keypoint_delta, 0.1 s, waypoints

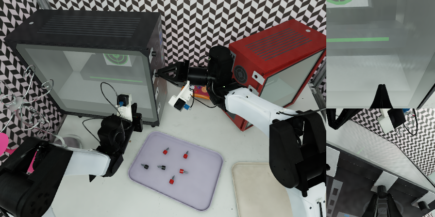R -38 442 501, -98 -1 22, -10 -87 -48, 13. L -147 574 476, 21 12 97, 98 0 -21, 0. Camera 725, -6 78 62, 100 8 0

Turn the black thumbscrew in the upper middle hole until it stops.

R493503501496491477504509517 L501500502499500501499500501
